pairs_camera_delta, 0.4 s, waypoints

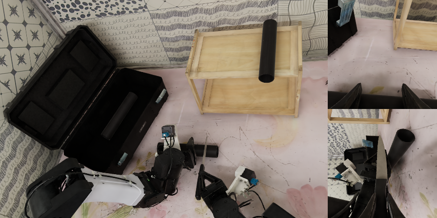R 111 190 818, -36 -53 77, 39 66 64, 18. L 58 105 937, 28 -55 79, 92 -6 -38, 61. Camera 866, -30 -53 -79

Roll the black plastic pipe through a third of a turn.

R: position x=+4 y=-8 z=+5 rotation rx=-0.8 ry=-0.1 rz=-0.1 grip=-18 | L: position x=+14 y=+2 z=+53 rotation rx=-5.1 ry=-0.7 rz=+6.1 grip=-1
